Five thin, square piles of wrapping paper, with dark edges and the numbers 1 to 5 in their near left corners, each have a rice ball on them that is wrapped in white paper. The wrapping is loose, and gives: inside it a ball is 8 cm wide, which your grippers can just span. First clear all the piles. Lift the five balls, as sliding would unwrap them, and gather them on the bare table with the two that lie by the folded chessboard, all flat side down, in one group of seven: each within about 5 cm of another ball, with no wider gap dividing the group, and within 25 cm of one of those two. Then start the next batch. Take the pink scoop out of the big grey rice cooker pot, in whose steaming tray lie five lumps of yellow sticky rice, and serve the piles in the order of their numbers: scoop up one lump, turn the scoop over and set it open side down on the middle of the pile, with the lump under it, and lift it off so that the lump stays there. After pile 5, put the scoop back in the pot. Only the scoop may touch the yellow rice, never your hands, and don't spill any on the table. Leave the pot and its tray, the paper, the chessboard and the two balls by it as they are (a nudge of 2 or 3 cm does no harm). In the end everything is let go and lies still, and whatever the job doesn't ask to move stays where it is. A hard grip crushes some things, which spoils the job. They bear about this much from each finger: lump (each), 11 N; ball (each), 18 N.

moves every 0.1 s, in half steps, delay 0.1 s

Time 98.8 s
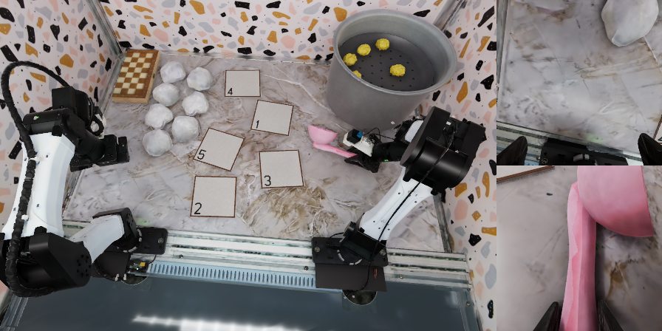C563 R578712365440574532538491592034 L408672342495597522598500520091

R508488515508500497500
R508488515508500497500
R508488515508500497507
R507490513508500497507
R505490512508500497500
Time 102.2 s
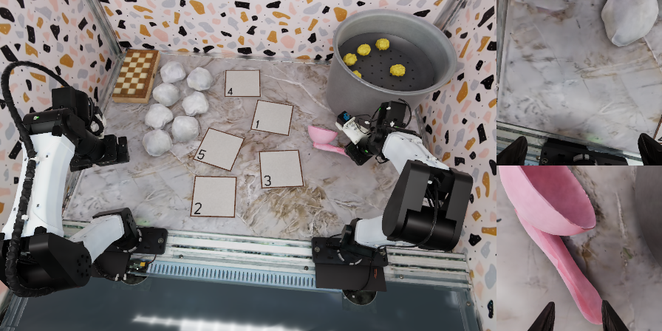C563 R578699365490588545584483552040 L408672342495597522598500520091

R510512497483652572500
R510512497483654572500
R510512497484656574500
R510512497484656574500
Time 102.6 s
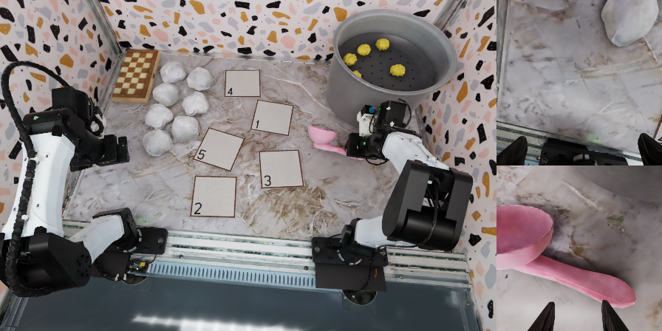C563 R578699365491589545597518484040 L408672342495597522598500520091

R510512497484656574500
R510512497484656574500
R510512497484656574500
R510512497484656574500
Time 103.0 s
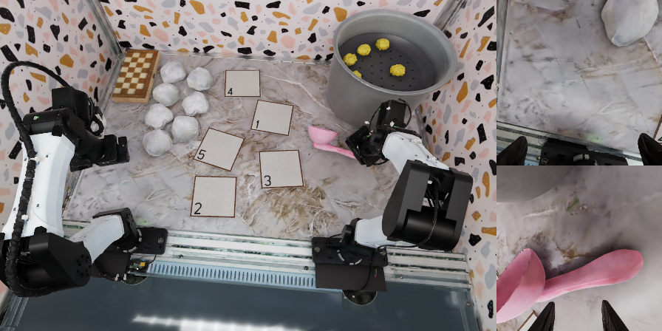C563 R578699365491589545550543425040 L408672342495597522598500520091

R508512497484656574500
R508512497487614552500
R510512497493572531500
R508512497495538513500
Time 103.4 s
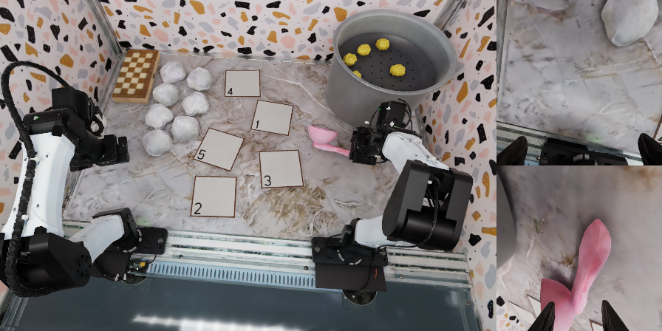C563 R579699365491589544480542411040 L408672342495597522598500520091

R508512497496520504500
R510512497498512500500
R508512497500508498500
R508510497
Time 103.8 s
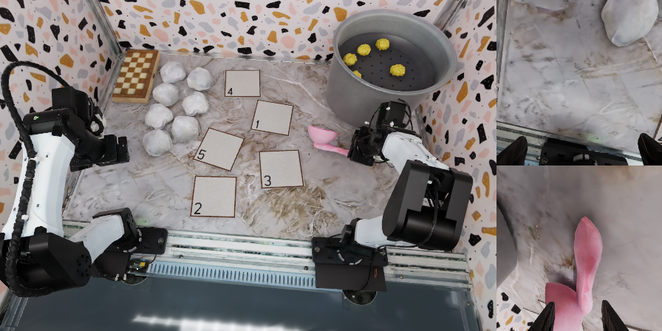C563 R579699365491589544468539414040 L408672342495597522598500520091

R508506499
R508502503
R506502501
R506502499
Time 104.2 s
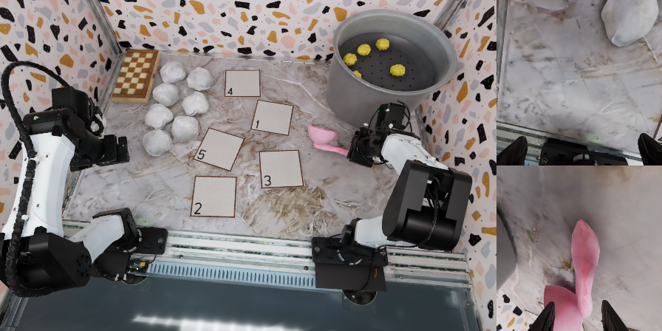C563 R579700365492589545467540414040 L408672342495597522598500520091

R504502498
hold
hold
hold
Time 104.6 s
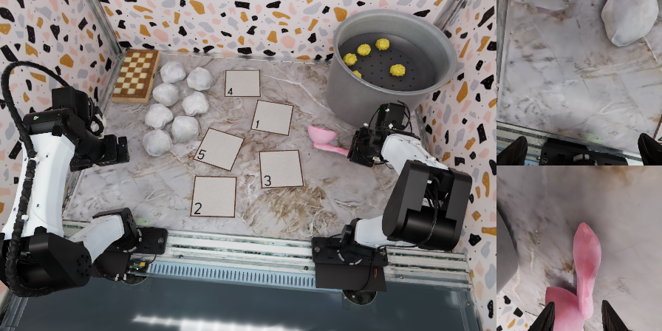C563 R579700365493589545467540415040 L408672342495597522598500520091

R501514512500500498500
R501526526502502498500
R499540528
R494546523498502500500
R494538519
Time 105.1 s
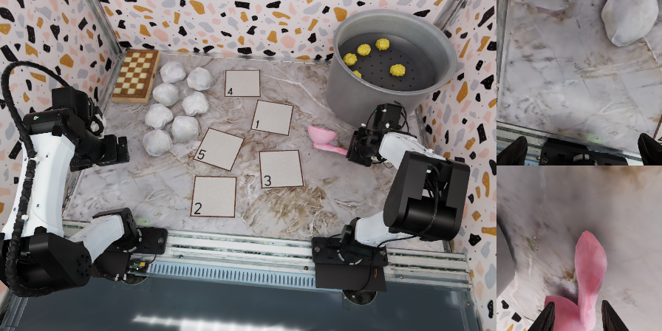C563 R580704367494590544467540414040 L408672342495597522598500520091

R496530521
R495526515500500502500
R493526509498500502500
R492520505
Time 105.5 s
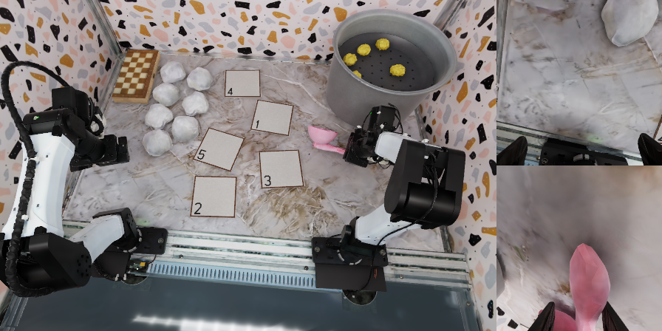C563 R580709369494590543467539414040 L408672342495597522598500520091

R492514503
R494510501498500502492
R494510499498500502492
R492512497498500502489
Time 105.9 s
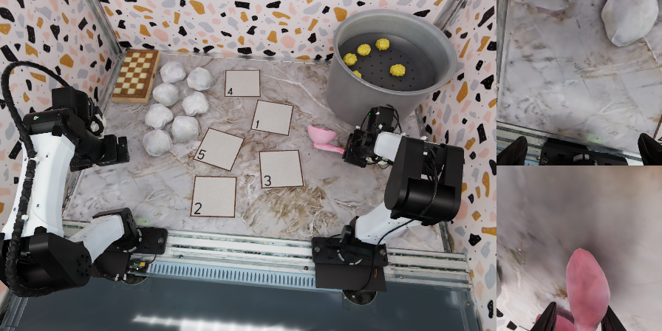C563 R579710370494590543466539414035 L408672342495597522598500520091

R492512497498500502493
R494508499498500500470
R496506500498500500474
R496506498498500500476
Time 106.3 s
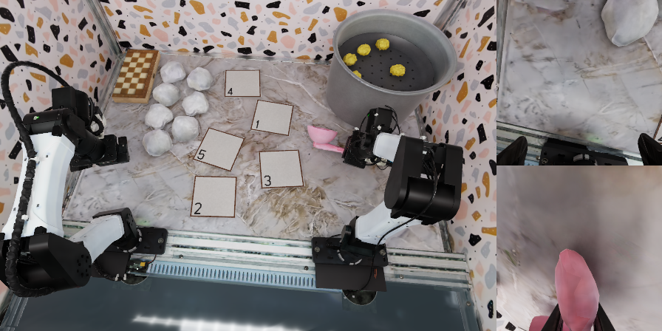C563 R579711369494590543466539414025 L408672342495597522598500520091

R496506498498500502476
R496506498498498500476
R494496484492498503490
R493486469486498503490
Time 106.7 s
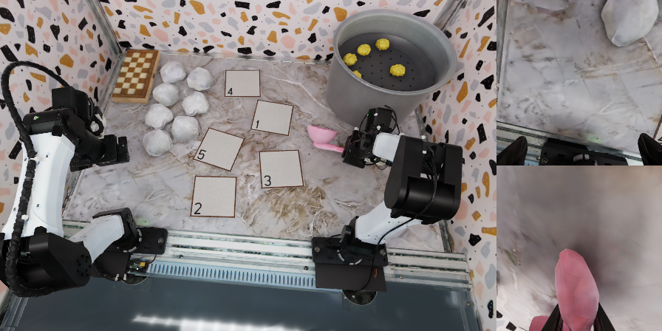C563 R579711370494590543466539414025 L408672342495597522598500520091

R496460480492500503490
R499434494500500500490
R502438504
R505450512508500499490
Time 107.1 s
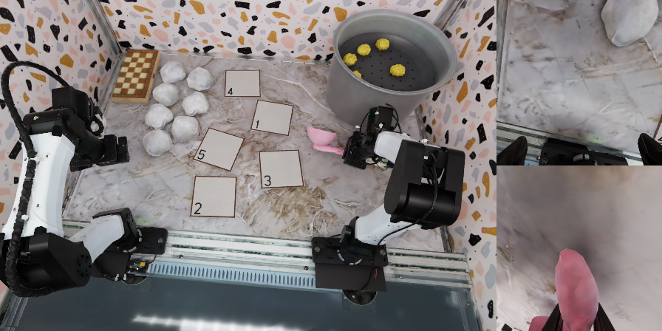C563 R578708367493592539466535413025 L408672342495597522598500520091

R503470508
R502480504
R503478508
R503476510506498499490
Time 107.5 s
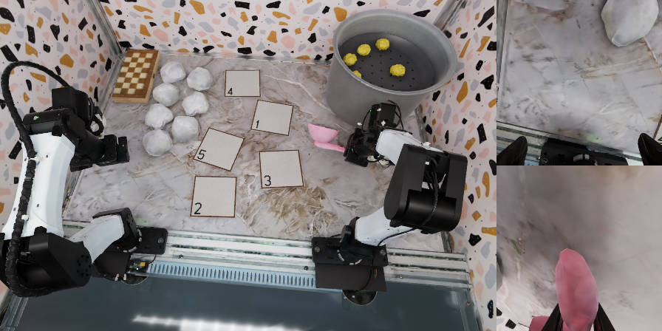C563 R578706367493592540466535413025 L408672342495597522598500520091

R503476510506498499490
R503480510506498499490
R501488506
hold
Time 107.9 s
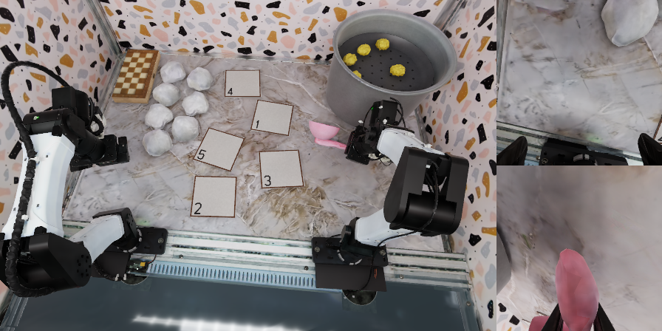C563 R578703368494591542466537414025 L408672342495597522598500520091

hold
hold
hold
hold
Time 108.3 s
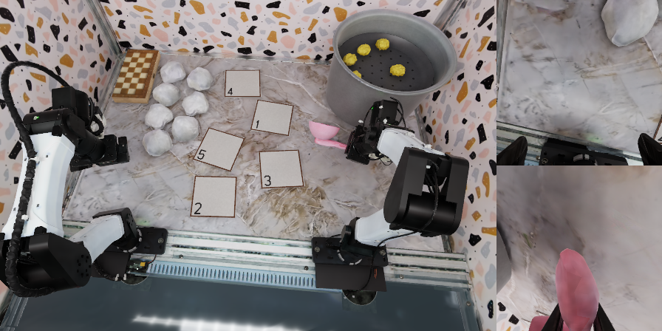C563 R578703368494591542467537413025 L408672342495597522598500520091

R506490497501494492490
R509480493501488486490
R516450498505480475490
R521426504511474469490
R527408509516472462490
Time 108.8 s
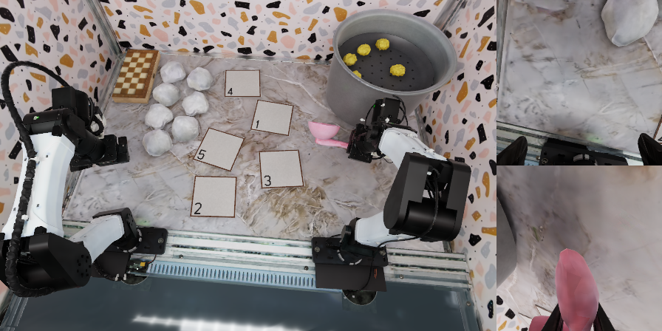C563 R579698368495590544475541413025 L408672342495597522598500520091

R527402511518472460490
R525402509518470458490
R525402511518470456490
R524400516518470456490
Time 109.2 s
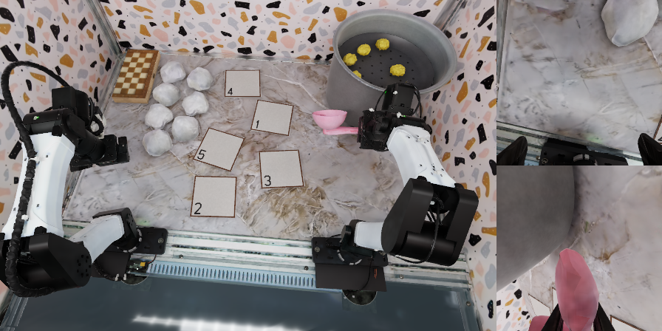C563 R582681372504583555496556417025 L408672342495597522598500520091

R524398520518472456490
R525394526520472456490
R523394530521472454490
R526392536521472454490
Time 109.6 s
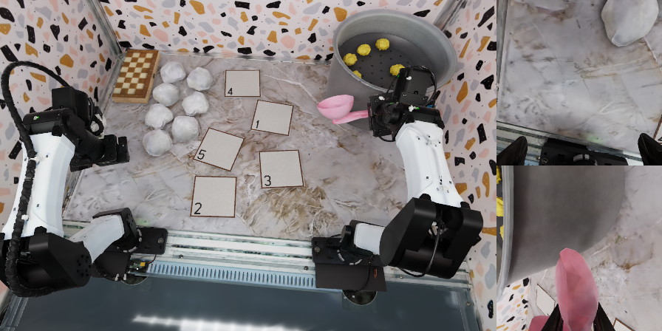C563 R585663376510574566520564425025 L408672342495597522598500520091

R526392542521472454490
R529392547523472453490
R530398555523472453490
R532410561521474454490
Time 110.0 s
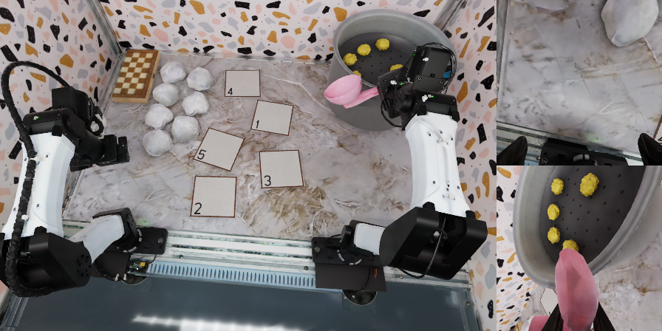C563 R587645382514562577544566439025 L408672342495597522598500520091

R531410569524472455490
R532410577525472453490
R532410581529472453490
R533420585529472451490
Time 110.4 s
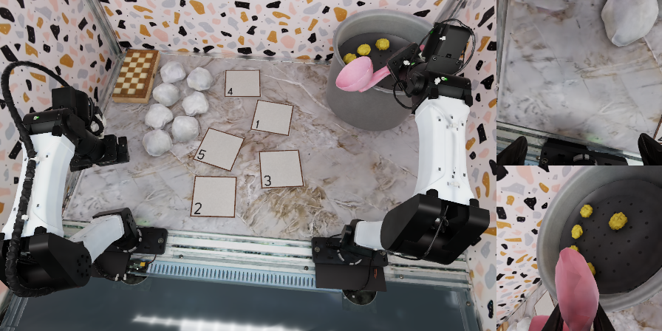C563 R592632390515552584565559452025 L408672342495597522598500520091

R533428585529472451490
R533440587529472449490
R533444587529472449490
R531456587529472447490
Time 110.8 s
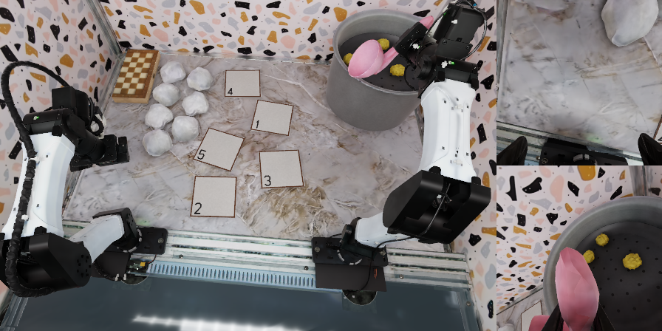C563 R596624401513541590582547467025 L408672342495597522598500520091

R527464586529472447490
R523478582529472447490
R520486578527472447490
R518492573525474451490
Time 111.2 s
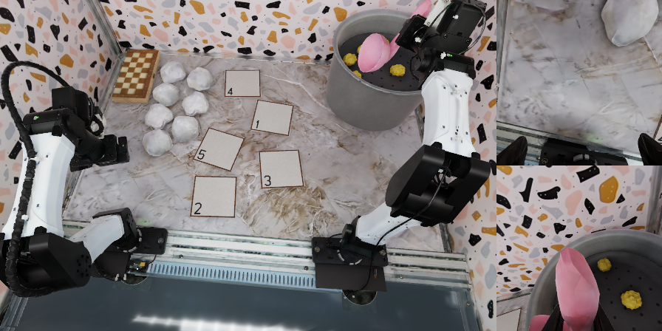C563 R600623412509532594594528482025 L408672342495597522598500520091

R515496563524478455490
R512494553522482464490
R510488537519488472490
R511492529516492480490
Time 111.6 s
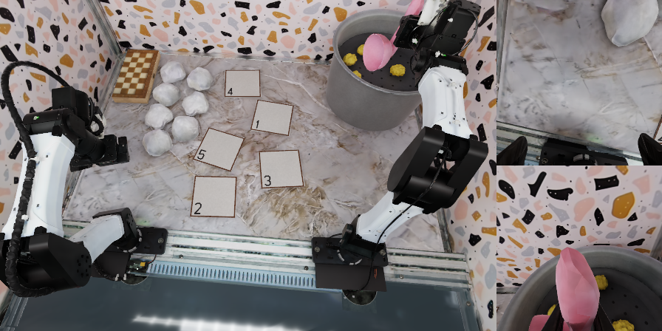C563 R601626420503526597599511494025 L408672342495597522598500520091

R513500525511494487490
R513508525509496491490
R513516525506496495490
R513514525506498495490
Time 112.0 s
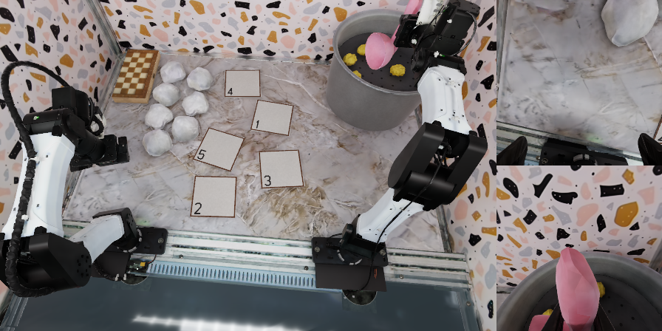C563 R601626422502523597600505497025 L408672342495597522598500520091

R512514523506498495490
R514510521508498495490
R512504519508498497490
R512502515508500497490
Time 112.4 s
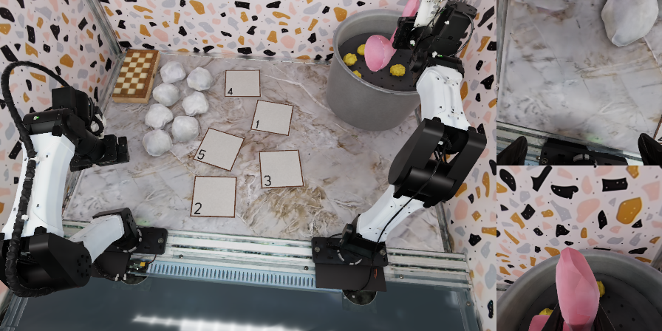C563 R602629424501524597600504498025 L408672342495597522598500520091

R509500513508500497490
R509500513508500499490
R509502513506500499490
R509502513506500499490
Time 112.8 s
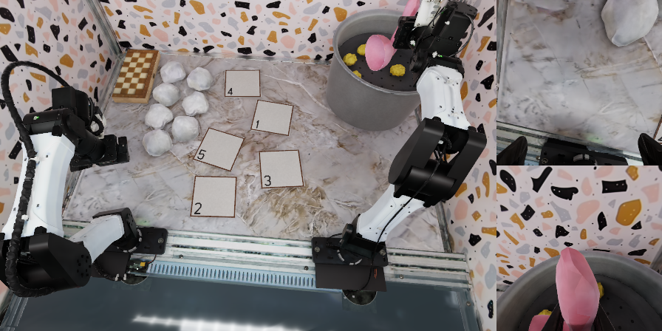C563 R602628424501523597600503498025 L408672342495597522598500520091

R507504511
R507502507
R502500504
hold
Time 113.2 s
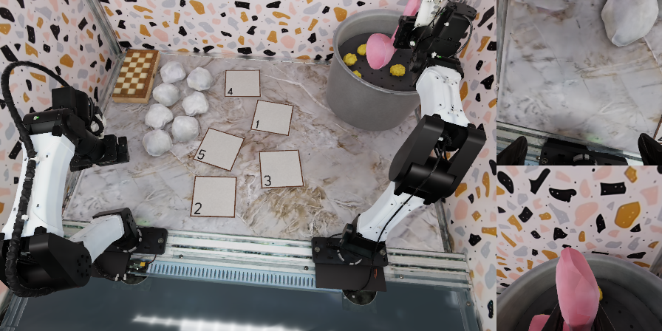C563 R603629425501521598600502499025 L408672342495597522598500520091

hold
R500506500
R500508500
R500506500
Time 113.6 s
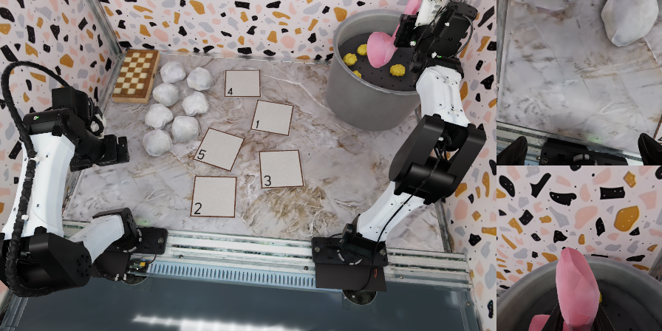C563 R603628426501520598600502499024 L408672342495597522598500520091

R500506498
R500506498
R500506498
R500506498
R498518500502498498490
R498530502506494495490
R500554500504494496490
R502562502502496496490
R502540502504498496490
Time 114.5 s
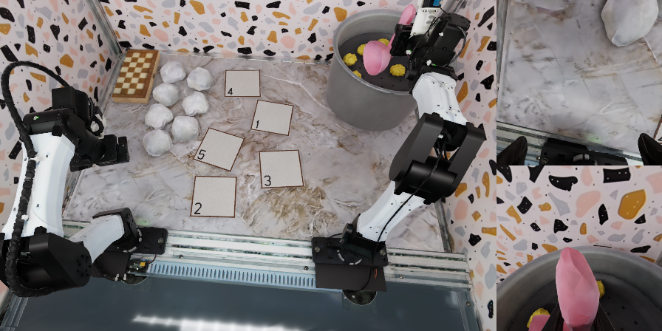C563 R603637425499522598600503500024 L408672342495597522598500520091

R500528504504498496490
R500520502504498496490
R490512497504500496490
R481510494502504496490
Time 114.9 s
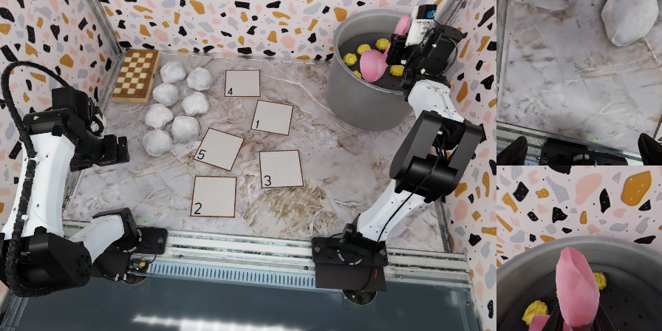C563 R603642425499521598600503501024 L408672342495597522598500520091

R463508490500500502490
R448506485501496506490
R438514480497496508490
R437518478495496509490
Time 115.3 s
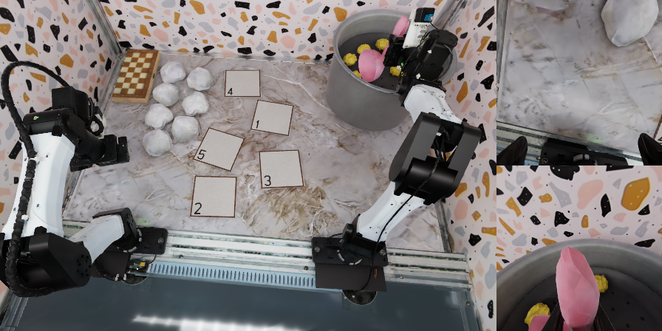C563 R600642424499517598600503501024 L408672342495597522598500520091

R443516478491496511490
R452514481489498511490
R458510484488496515490
R458506486486494520490
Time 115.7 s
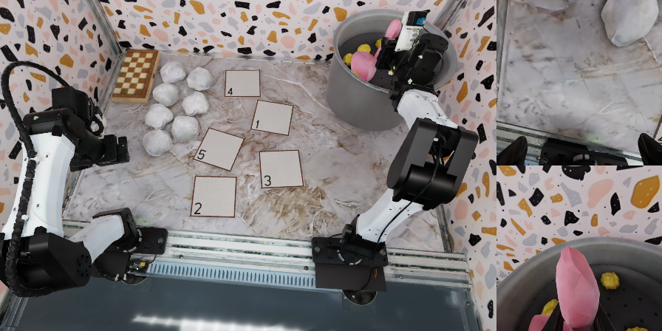C563 R596642422499517599600505501024 L408672342495597522598500520091

R465504488486492524490
R471500491488492523490
R477498494490492521490
R479498494490492523490
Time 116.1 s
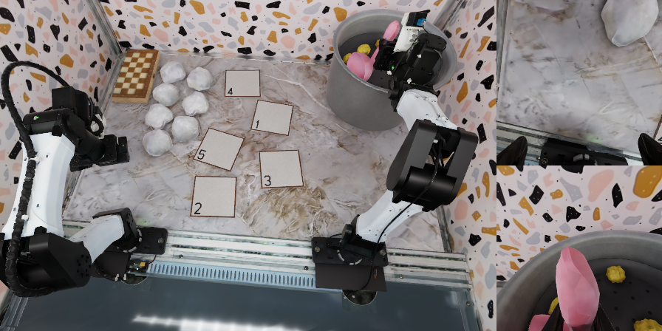C563 R594643421498520598599513500024 L408672342495597522598500520091

R483498496491490525490
R486498499491490527490
R488494501491490527490
R490494505493490527490
